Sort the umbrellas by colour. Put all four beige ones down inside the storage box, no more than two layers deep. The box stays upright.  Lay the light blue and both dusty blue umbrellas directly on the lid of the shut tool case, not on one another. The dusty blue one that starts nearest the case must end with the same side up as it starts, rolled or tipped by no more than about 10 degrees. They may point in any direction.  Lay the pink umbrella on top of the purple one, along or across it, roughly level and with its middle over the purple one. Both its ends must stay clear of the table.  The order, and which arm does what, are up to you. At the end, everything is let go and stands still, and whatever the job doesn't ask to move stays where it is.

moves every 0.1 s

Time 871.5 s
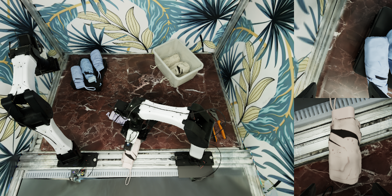C562 R484699295491592463403500524076 L370672380482591538593504536071

R498509493496495499500
R499508493496497498500
R499508493496498498500
R499508493496498498500
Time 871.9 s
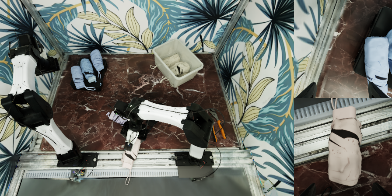C562 R484700295492592463402500522076 L370672380482591538593504536071

R499506493496499498500
R499503495497499499500
R500500497
R500499498
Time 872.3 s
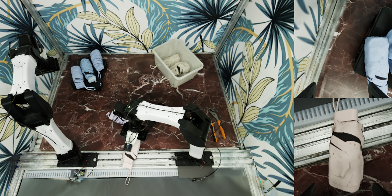C562 R484701293493591460402502520076 L370672380482591538593504536071

hold
hold
hold
hold
R497508492500502499500
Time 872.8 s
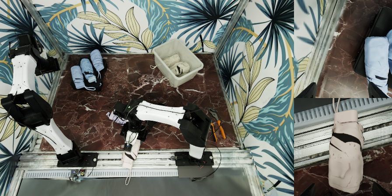C562 R484701293493591460402501520076 L370672380482591538593504536071

R494517485
R490530478500504500500
R487539477500505500500
R486540484500506501500
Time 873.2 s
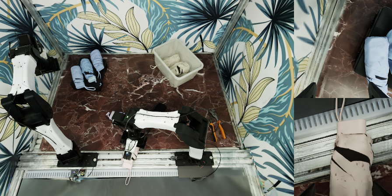C562 R483710285496591459402505520076 L370672380482591538593504536071

R485537491501505502500
R486527497501505504500
R488520500502504504500
R490511501501503503500
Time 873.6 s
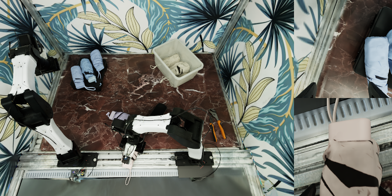C562 R481719282495591459403504522076 L370672380482591538593504536071

R492506502501503503500
R495504502
R497503501
R498502501
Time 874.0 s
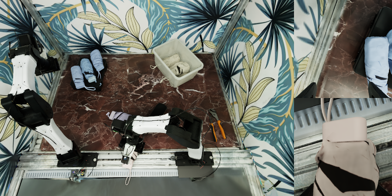C562 R480720283493591460403502523076 L370672380482591538593504536071

R498501501
hold
hold
hold
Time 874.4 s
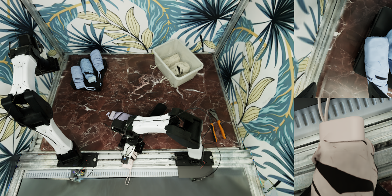C562 R480720283492591460403502524076 L370672380482591538593504536071

hold
hold
hold
R500500500500500500460
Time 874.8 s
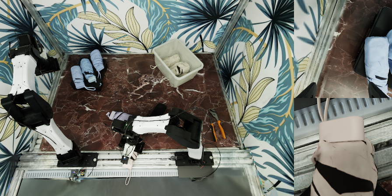C562 R480720283492591460403502524067 L370672380482591538593504536071

R500500500500500500460
R500500500500500500460
R500500500500500500461
R500500500500500500465
